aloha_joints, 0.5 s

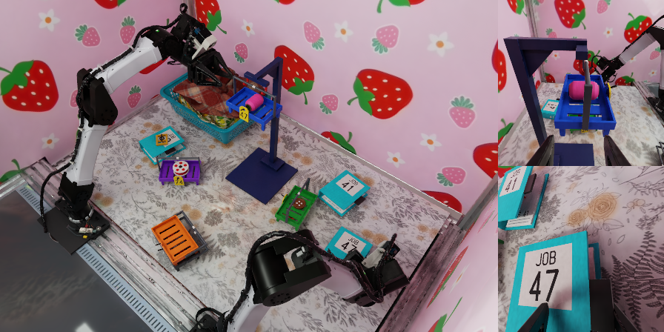R joints -33 107 55 -8 -42 -13, 391 -426 43, 67 36 -65, 3 -89 -46, 53. L joints -5 124 132 -57 81 47, 451 105 361, 3 -99 -11, -100 -3 2, 45. Camera -173 -534 1025, 49 43 -76, 65 -76 -1
[-0.092, 2.168, 2.311, -0.996, 1.412, 0.826, 0.47, -0.572, 1.872, 0.954, -0.134, -0.728, -0.222, 0.56]

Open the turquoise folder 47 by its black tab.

[-0.092, 2.168, 2.311, -0.996, 1.412, 0.826, 0.47, -0.437, 1.583, 0.985, -0.319, -0.575, -0.143, 0.56]
